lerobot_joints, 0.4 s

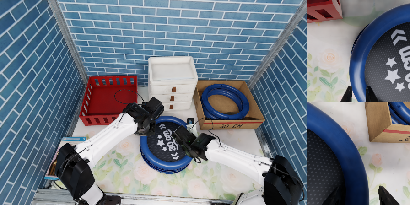R joints 49 91 61 -43 40 37, 294 -129 129, 61 -25 -75, -2 -95 30, 50. L joints -37 93 86 -68 -10 -36, 292 120 192, 30 0 -96, 0 -100 0, 16. Camera -76 72 885, 62 1 -79, 5 -100 3
{"right_j1.pos": 49.3, "right_j2.pos": 91.3, "right_j3.pos": 61.0, "right_j4.pos": -42.5, "right_j5.pos": 40.0, "right_j6.pos": 36.8, "right_grip.pos": 56, "left_j1.pos": -36.5, "left_j2.pos": 93.3, "left_j3.pos": 85.5, "left_j4.pos": -67.9, "left_j5.pos": -10.1, "left_j6.pos": -36.2, "left_grip.pos": 18}

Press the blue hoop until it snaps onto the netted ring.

{"right_j1.pos": 42.9, "right_j2.pos": 95.1, "right_j3.pos": 75.1, "right_j4.pos": -61.8, "right_j5.pos": 21.4, "right_j6.pos": 35.0, "right_grip.pos": 53, "left_j1.pos": -33.1, "left_j2.pos": 99.7, "left_j3.pos": 89.8, "left_j4.pos": -73.9, "left_j5.pos": -3.2, "left_j6.pos": -32.9, "left_grip.pos": 18}
